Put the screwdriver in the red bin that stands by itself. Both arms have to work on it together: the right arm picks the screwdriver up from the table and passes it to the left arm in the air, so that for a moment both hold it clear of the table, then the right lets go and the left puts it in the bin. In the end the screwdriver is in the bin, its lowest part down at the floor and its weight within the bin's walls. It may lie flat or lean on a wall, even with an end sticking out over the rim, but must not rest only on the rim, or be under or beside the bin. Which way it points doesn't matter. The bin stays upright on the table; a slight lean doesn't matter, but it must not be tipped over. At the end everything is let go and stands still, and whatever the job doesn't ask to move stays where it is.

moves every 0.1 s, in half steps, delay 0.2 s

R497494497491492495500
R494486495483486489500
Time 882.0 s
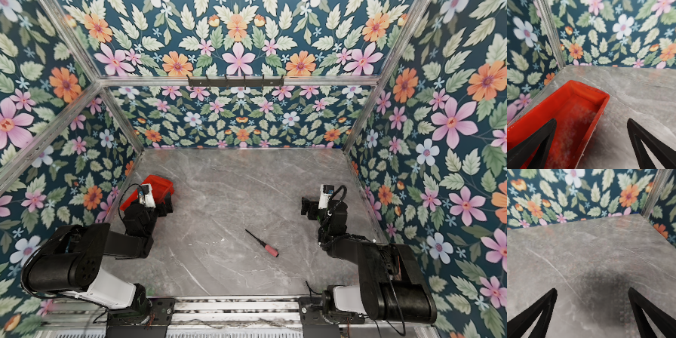C551 R564683356494543590599512501094 L400679359485527595599503515094

R468472470464468477485
R447464448449454469485
R414488404433446463482
R391526367419442461490
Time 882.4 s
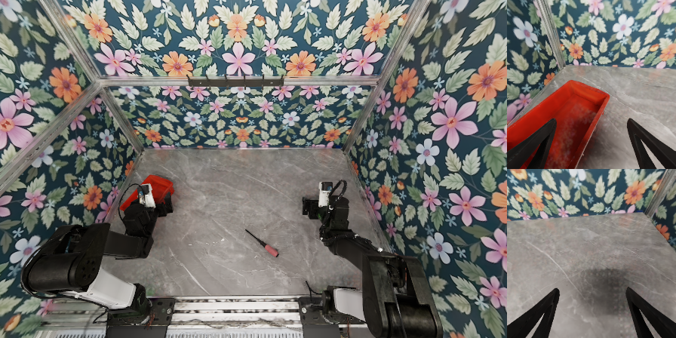C551 R562678356491550586600506507084 L400679359485527595599503515094

R387560339413446458487
R401564333416452455491
R414556336423458454486
R420548347429460453490
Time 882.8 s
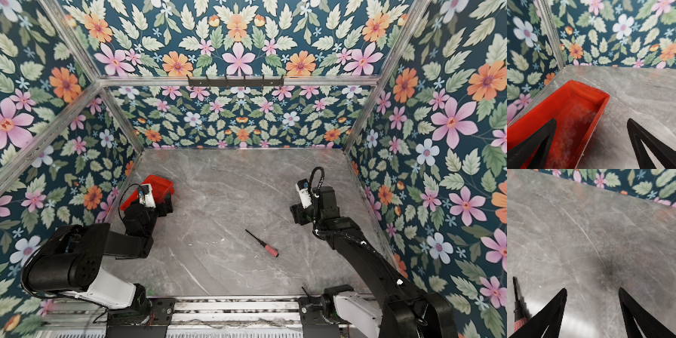C551 R542676341477575562592496538065 L400679359485527595599503515094

R431554360429460450494
R440558368427460449500
R465554399439468454500
R484546426450474462500
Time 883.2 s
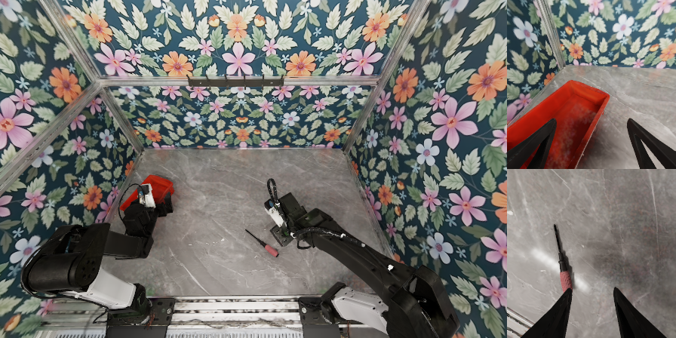C551 R523684319483595526575495566053 L400679359485527595599503515094

R504524455469488477500
R509506473481494488500
R506494481488496495500
R504492487491496498500
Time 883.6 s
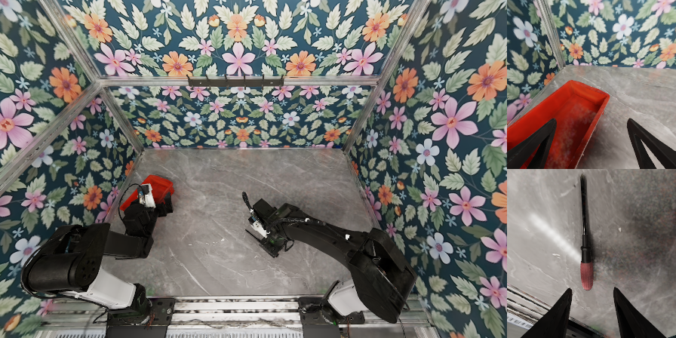C551 R519692310499600504566498575053 L400679359485527595599503515094

R502492489493498499500
R502494489494498497500
R501496490494498497500
R501498493
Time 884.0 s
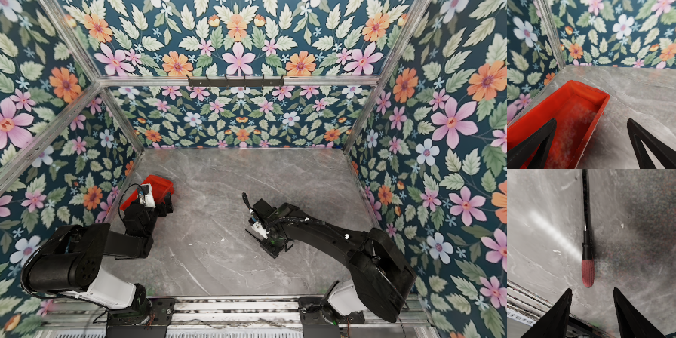C551 R520691309500600502565499576053 L400679359485527595599503515094

R501500496
hold
hold
hold
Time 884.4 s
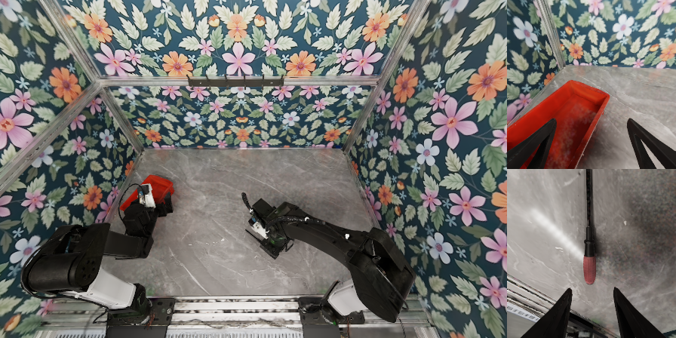C551 R520691308501600500565500576053 L400679359485527595599503515094

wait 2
R499512499
R500524494
R500542494
R504558493
R503560497
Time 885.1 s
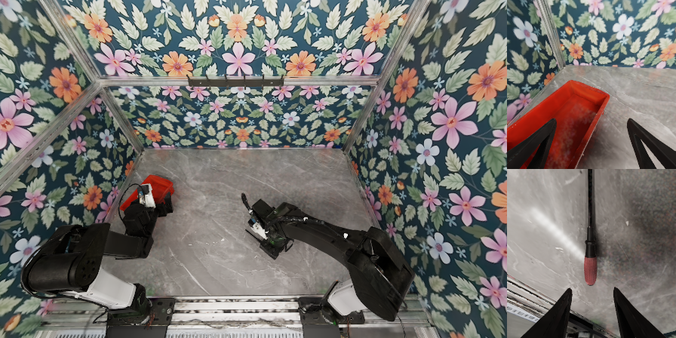C551 R520692308501600500564500577053 L400679359485527595599503515094

R499552501
R496536504
R496526504
R499518501
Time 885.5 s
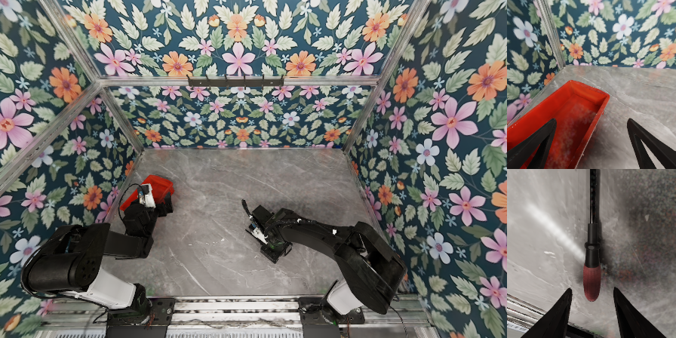C551 R520700307502600498564500577053 L400679359485527595599503515094

R501514499
R504512496
R505512494
R507512495
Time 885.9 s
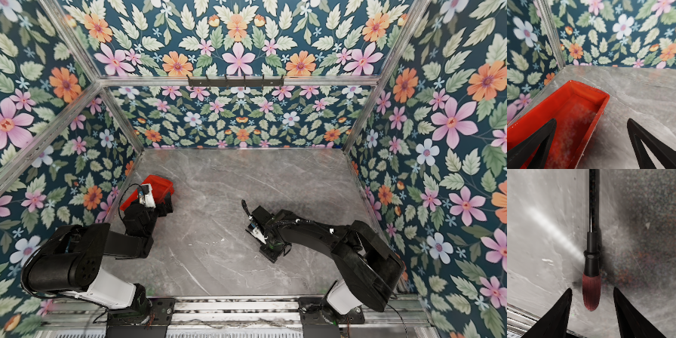C551 R519701308500600500564500577053 L400679359485527595599503515094

R507508495
R503504500500502500460
R500502500500502500460
R500500500500502500466
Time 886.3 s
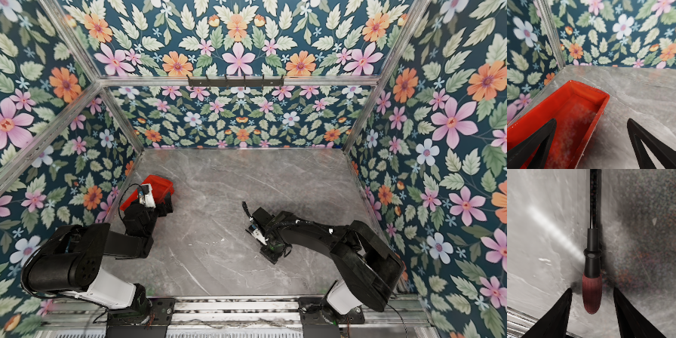C551 R520702307501600500564500577044 L400679359485527595599503515094

R501500501500502500479
R501500501500500500479
R500500500500500500479
R499476501 L504484498501504499500
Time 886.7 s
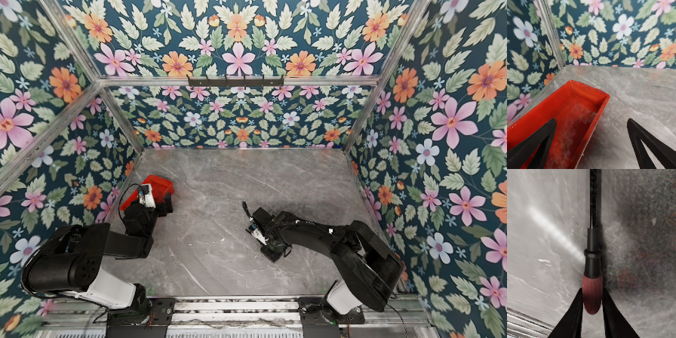C551 R520703307500600500565500576021 L400679359485527595599503515094

R497450506 L508470497500508497500
R482416522509500522490 L533444487502532489491
R465388538520500546490 L557426479508556480491
R448382556530498568490 L595430465506574473489
R435388568534496578490 L631448452502588469493
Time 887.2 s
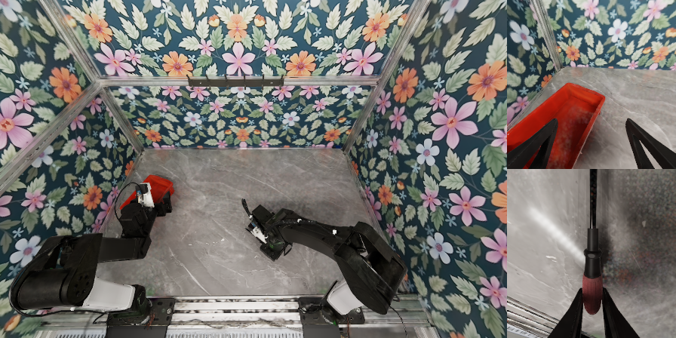C551 R519697308497600501565501576021 L401674358492525596600501508088

R418408577537492583490 L662466443499594469491
R404420583540490589490 L671474435499592469494
R395424591543490592490 L677482432499588469492
R385418601549490597490 L677482429500584470495
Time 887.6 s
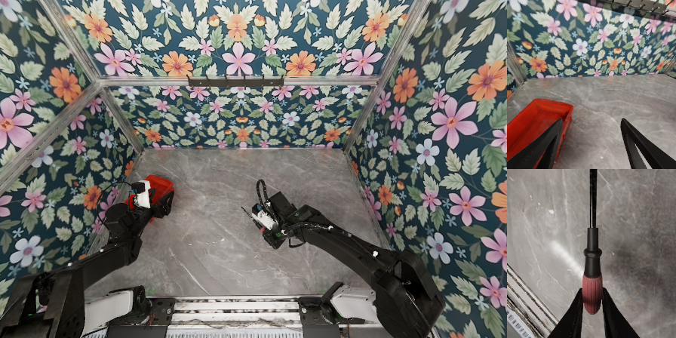C551 R512684317463592516565513575021 L417663352530519593595489471076

R381412605554492601490 L670472437506580470492
R382412604555492605490 L663470444509578470494
R392410593557494604490 L661470455510574471491
R397398588562496606490 L660458465516572471493
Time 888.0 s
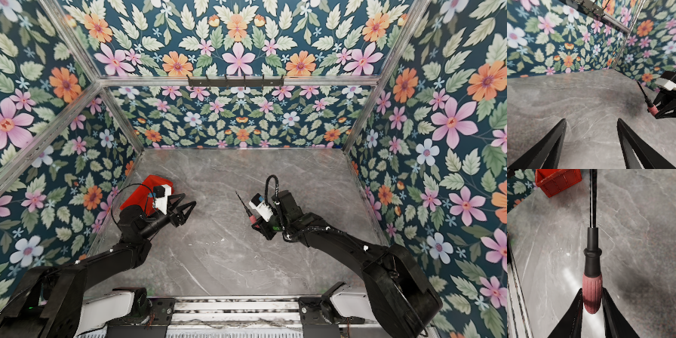C551 R499682328431567528557527578021 L444664343568514572572474436066

R416394570560496597490 L641444489520548475491
R433396555556498587490 L621440505522526482494
R453398536548496569490 L593448518518510487500
R470400521542496552490 L578462534512500492500
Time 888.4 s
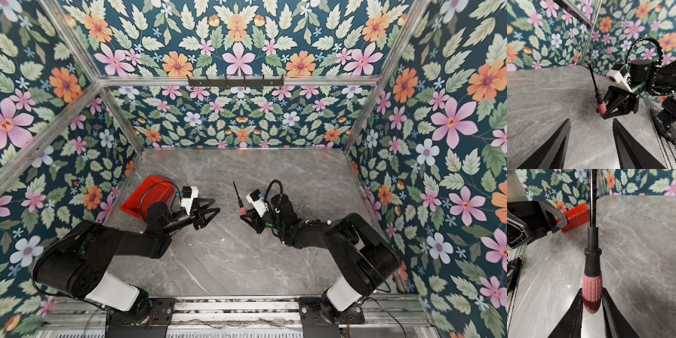C551 R488682338414538535548534581021 L469664339590506544543467416054

R482402511537496537490 L565480544507494495500
R489416503529498524490 L564488543503492497500
R493442502520498516490 L550494535500494497500
R494458500516498512490 L537500528499494499500
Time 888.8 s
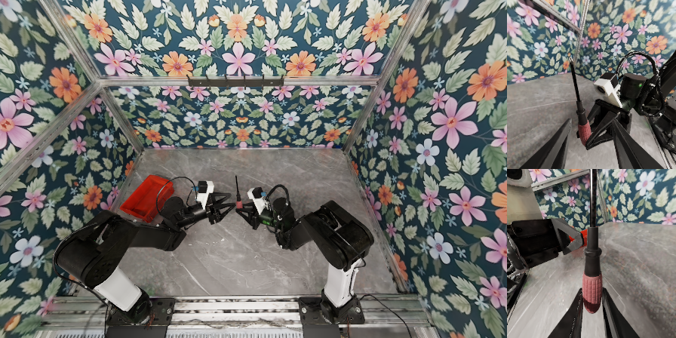C551 R485676342409515539542533584021 L483659342592499540538471412053

R494462500515498511490 L518500519
R497468500512498508490 L510500512
R497478500509498505490 L506500508
R497486500 L507498507
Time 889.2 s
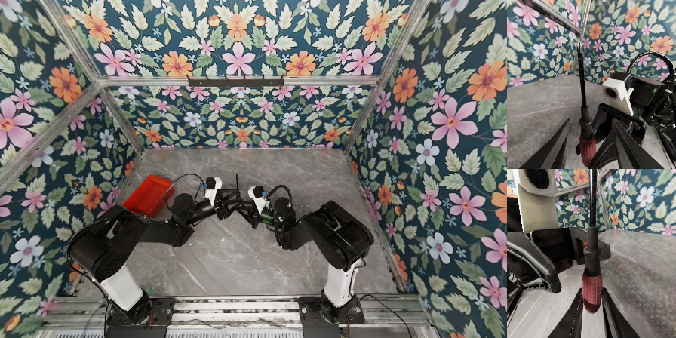C551 R484672342408509539540531586021 L488659345591499542540471413053

R499492501 L507498507
R499494501 L509498505
L507500504
hold
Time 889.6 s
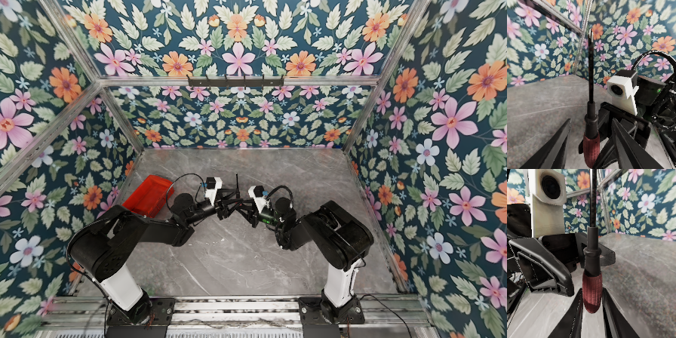C551 R484670342408507538539529587021 L488659346590499543540471413053

hold
hold
hold
hold
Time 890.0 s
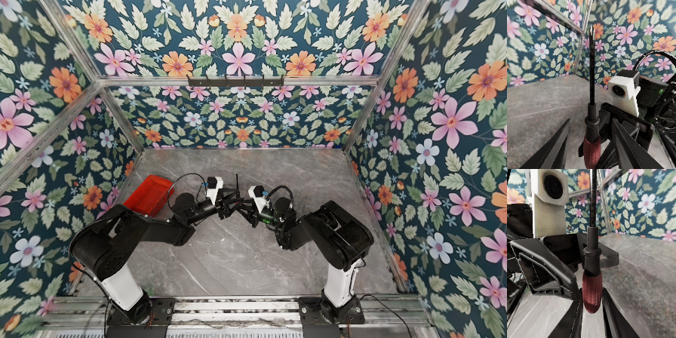C551 R484670342408507538539529587021 L488659346590499543541471413053

L500498500500500500460
L500498500500500500460
L499498499500500500466
L499498499500500500481
L500498500500500500482
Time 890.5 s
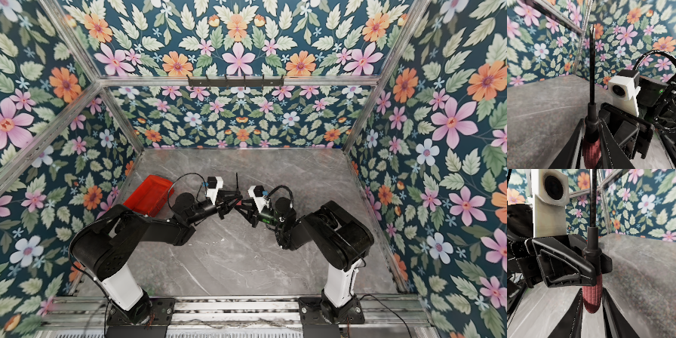C551 R484670342408506538539529588021 L489659346590499543540470413019

L500498500500500500482
L500498500
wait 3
R501500501500502500538
R500500500500502500538
R500500500500500500530
R503504500 L499494499
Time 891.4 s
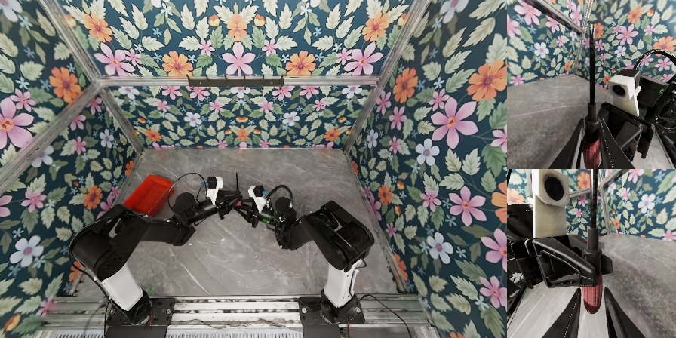C551 R483669342408506538539529588042 L489659346590499543541470414019

R503506500 L499492499
R504506501 L499492499
R503506500 L499492499
R527504492 L486492495503500500490
R549502482 L470490491502500504490
R581498474 L426494489493500526490
R599490469 L388504489481500547490
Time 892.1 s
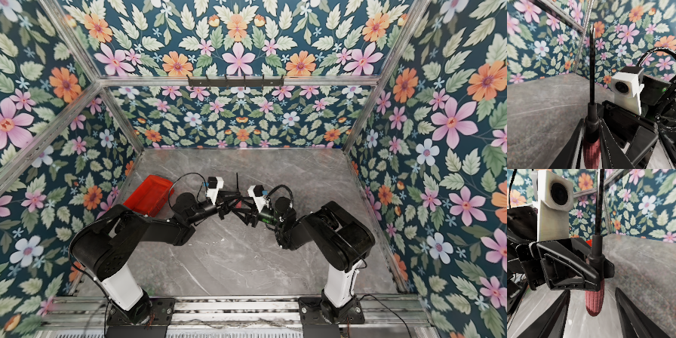C551 R484669342408506538539529587058 L488659346590500543541469414019

R604484470 L354522496473500562490
R601484468503494500500 L348554493462506571490
R589488471503490500500 L348586493450510571490
R579494470499488499500 L341600487445512572490
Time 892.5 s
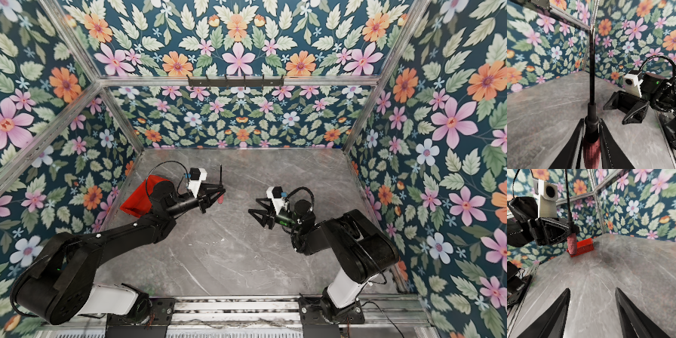C551 R501667340410506543542530586058 L471650348586513548550478416019

R556504472496488499500 L328592480446512567490
R536510473493488499500 L322580477449512564490
R513516474491488498500 L325582474449514561490
R505518480491490498500 L333584466447514557490
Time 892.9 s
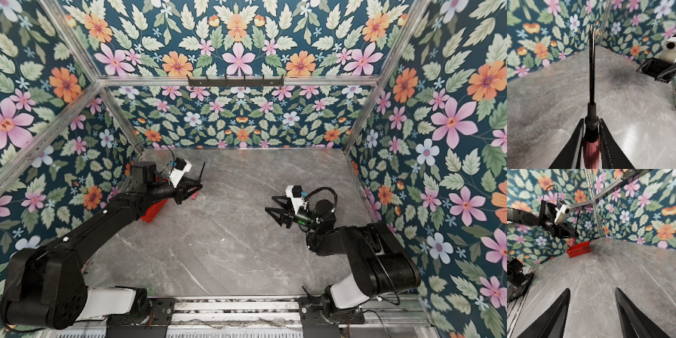C551 R515662339410504543542527587058 L447655356575546548560484422019

R501518484493494499500 L344582462448514556490
R502518489494496497500 L354576463450514554490
R504516490494498497500 L355570472451512556490
R502516491494498497500 L352568478451510556490
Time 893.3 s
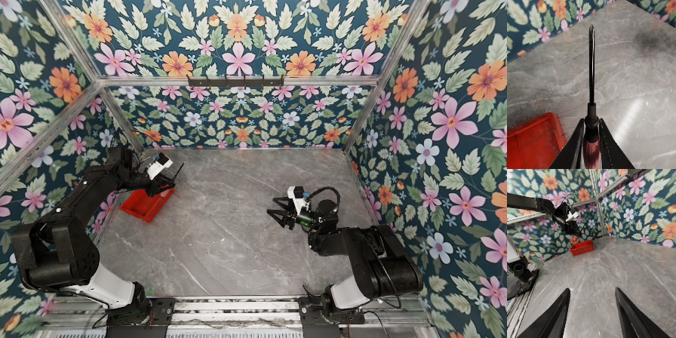C551 R515662337408504539539528588058 L418663360556574538565490425019

R502514491 L352574480447506563490
R501508496 L355580480446504570490
R501504499 L386582473453504554490
L414580467460502537490
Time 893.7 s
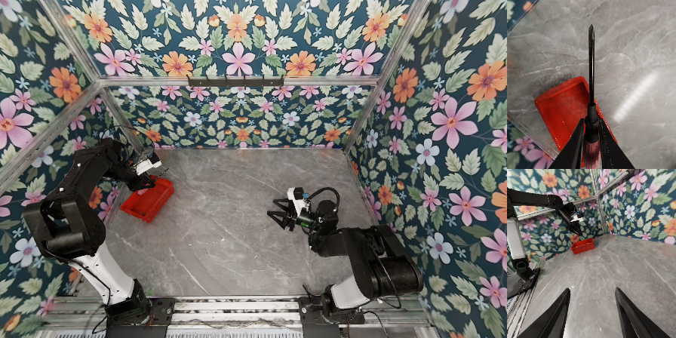C551 R516664336408506538538529588058 L395670365529592525566499425019

L449558461470502518490
L472536466478502507490
L489520471483502501490
L496518472486502498490
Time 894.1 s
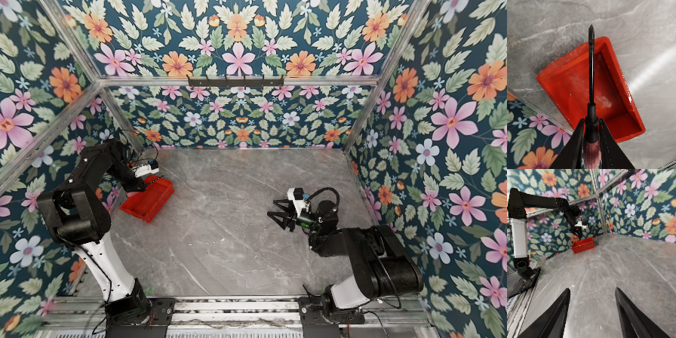C551 R516665336408506538538530587058 L383679365509599513565504424019

L499518472486500495490
L500518473486500495490
L502518474486500495490
L502516480488500495490
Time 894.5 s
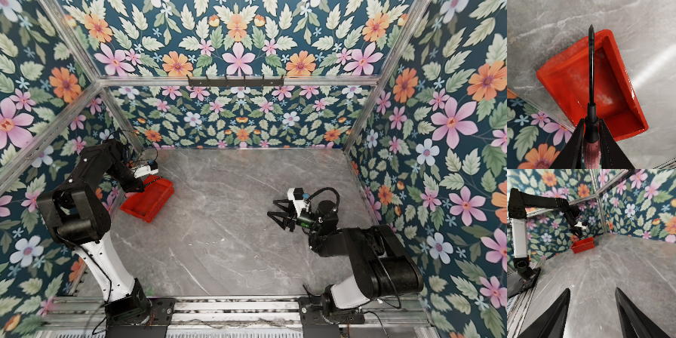C551 R516665336408506538538530587058 L382679365508599512565504424019

L501510487493500496490
L503502494
hold
hold
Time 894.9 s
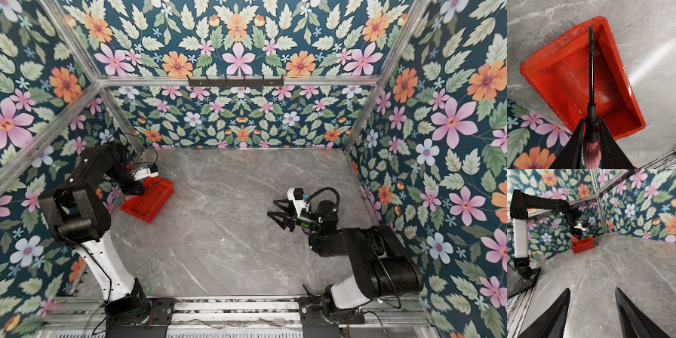C551 R516665336408506538538530587058 L381681362509599507565499424019

hold
L502498504
hold
L503498503
L502498504
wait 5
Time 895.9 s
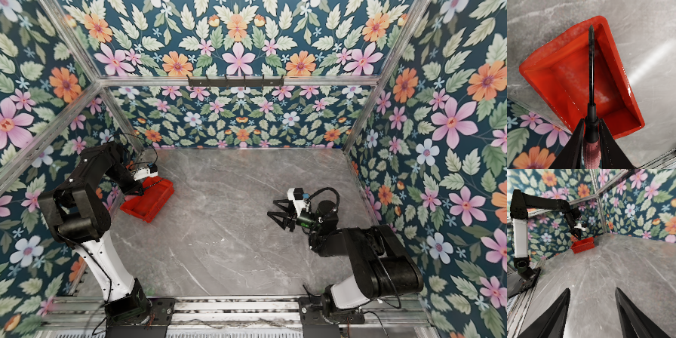C551 R516665336408506538538530587058 L381681362510599507565499424019

L499510501
L497522503
L497546500
L497570497
L498588496
L497590497
L497576500
L497564500
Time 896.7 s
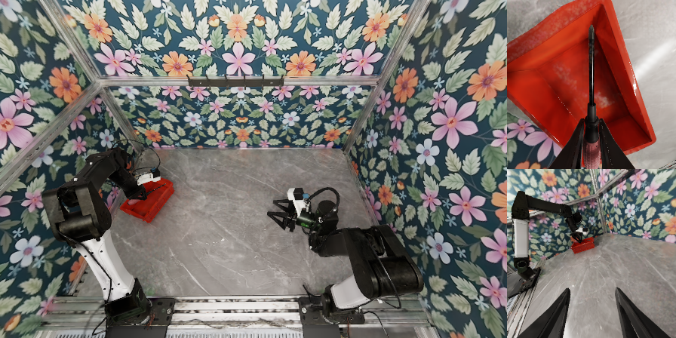C551 R516665336408506538538530587058 L382690361511599505565497424019

L496546502
L497534500
L499524499
L498516496
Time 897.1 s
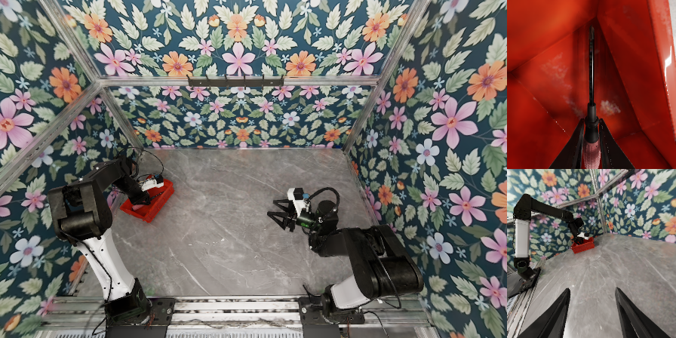C551 R516665336408506538538530587058 L382699361510599506565498424019

L500514494
L500514492
L501514490
L501514490
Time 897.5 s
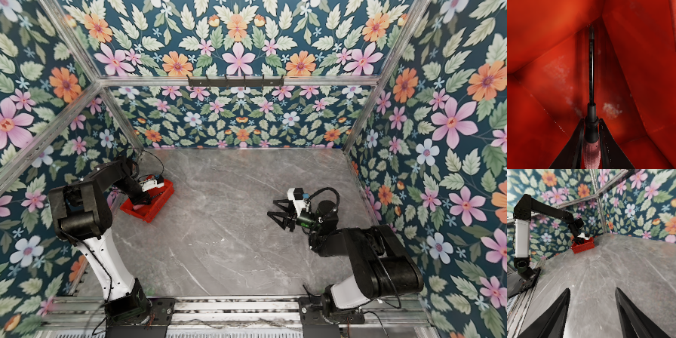C551 R516665336408506538538530587058 L381700362510599507565499424019

L500510492
L498506496
L499504499
hold
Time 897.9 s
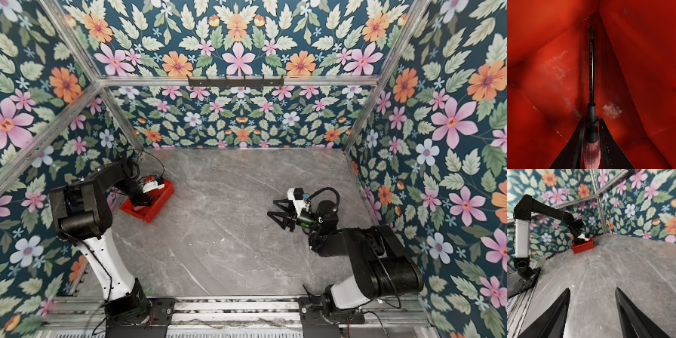C551 R516665336408506538538530587058 L382701361510599506565498424019

hold
hold
L499500499499500501514
L499500499499500501514
L499500499499500501512
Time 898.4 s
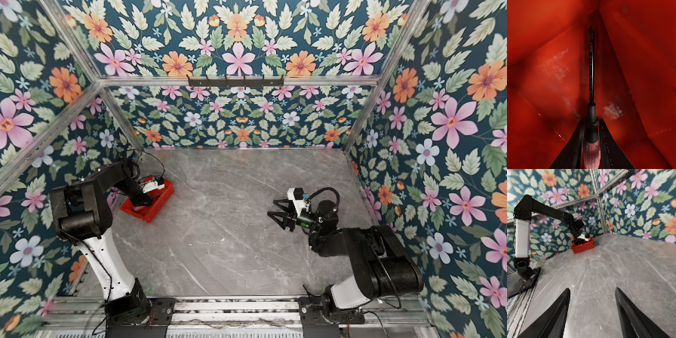C551 R516665336408506538538530588058 L382701361510599506565498424019

hold
hold
hold
L499484499
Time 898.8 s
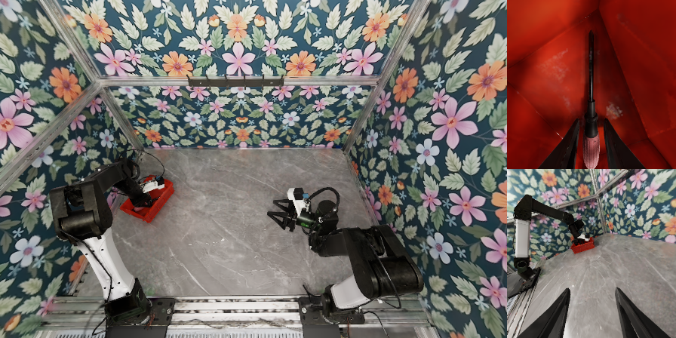C551 R516665336408506538538530588058 L382701361510599506565498424032

L499468499
L499426501
L497388503
L499356499
L504340487
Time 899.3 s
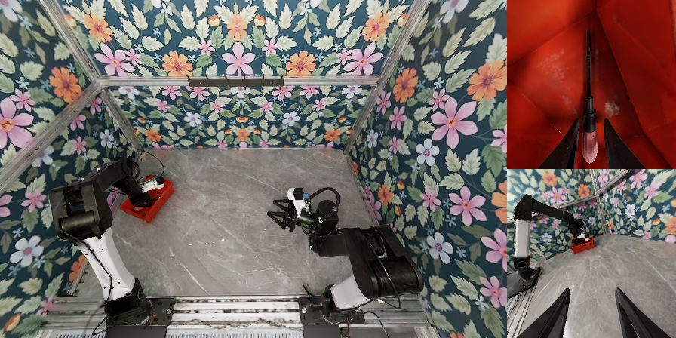C551 R516665336408506538538530588058 L382698361510599505565497424032

L509354473503500500521
L510374466501500501521
L510418466500500500511
L507448474
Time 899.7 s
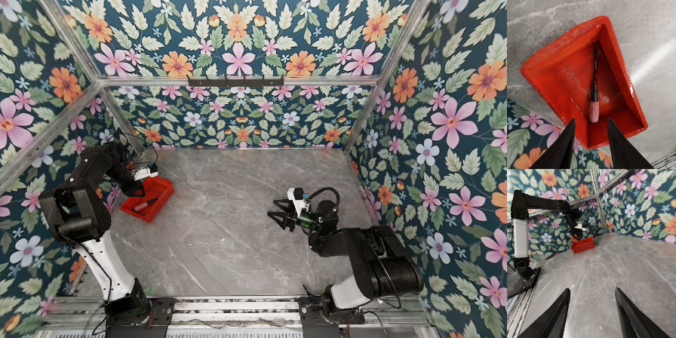C551 R516665336408506538538530588058 L381680362509599507565499424047

L504464484
L502468491
L501466496506500503500
L499468499506500503500
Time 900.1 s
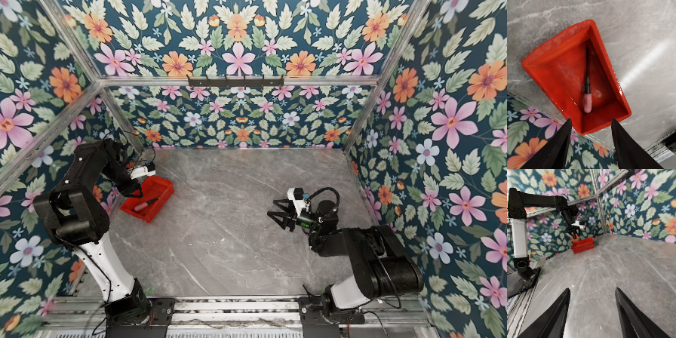C551 R516665336408506538538530588058 L382675359510599504565496424052

L499476501506502503500
L499488501
hold
hold
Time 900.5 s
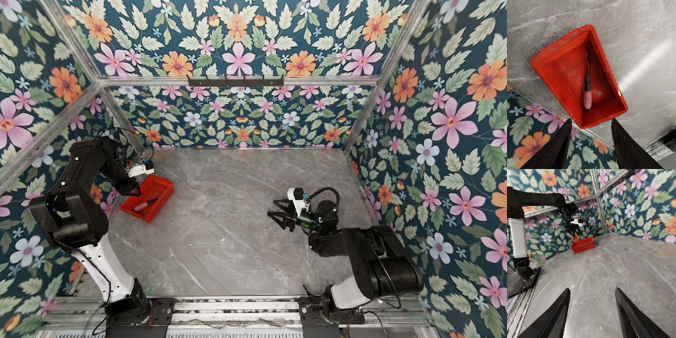C551 R516665336408506538538530588058 L382671358509599507565499424052

L500504500
L500504500
L500504500
L500504500
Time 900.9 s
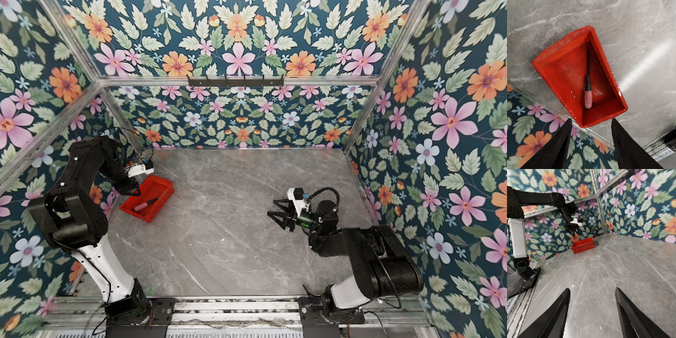C551 R516665336408506538538530588058 L382671358509599507565499424052

L500504500
hold
hold
hold
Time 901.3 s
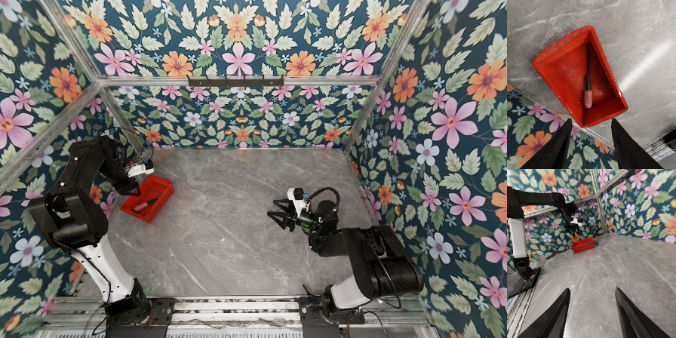C551 R516665336408506538538530588058 L382671358509599507565499424052

hold
hold
hold
hold
